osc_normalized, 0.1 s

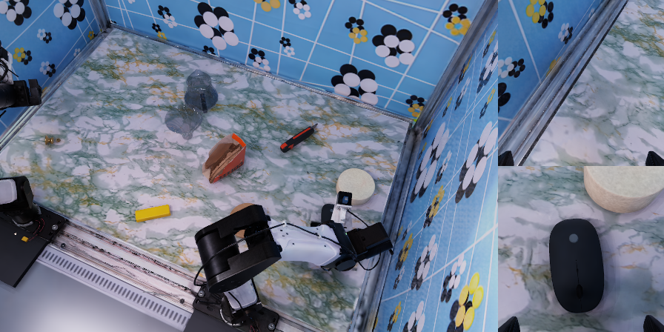R 259 -458 69, 61 14 -78, 23 -97 1, 83. L 258 452 178, 64 37 -67, 50 -86 0, 93. Camera -190 -422 1011, 49 21 -85, 40 -92 0

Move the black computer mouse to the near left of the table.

[0.002, -0.006, -0.003, 0.000, 0.000, 0.000, -0.78, 0.003, -0.001, 0.003, 0.004, -0.004, 0.003, -1.00]
